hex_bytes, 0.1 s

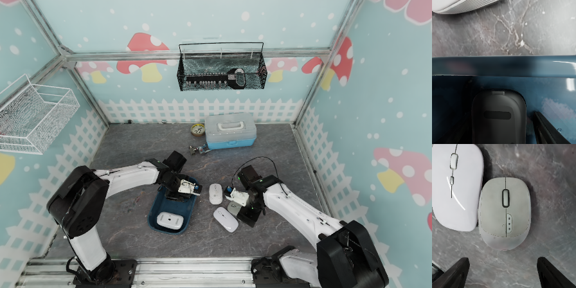R 129 732 243, -7 100 4, 53 0 85, 77. L -145 776 344, 27 96 6, -21 12 -97, 65. Camera 797, 0 78 63, 100 0 0

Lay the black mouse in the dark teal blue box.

7F180085D7F78028152A880A7FE7C48008008003EF
